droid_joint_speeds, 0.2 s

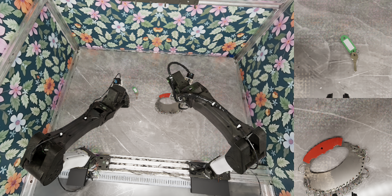R joints 34 97 81 -55 18 52, 344 -135 159, 42 -9 -90, -33 -94 -6, 12. L joints -27 79 44 -13 -10 -28, 336 162 118, 65 -15 -75, -1 -98 19, 11. Camera -2 16 884, 41 2 -91, 7 -100 0

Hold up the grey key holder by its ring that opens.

[-0.04, 0.10, 0.06, -0.04, -0.07, 0.02, 0.88, -0.01, 0.14, 0.06, 0.03, 0.07, -0.06, 0.89]
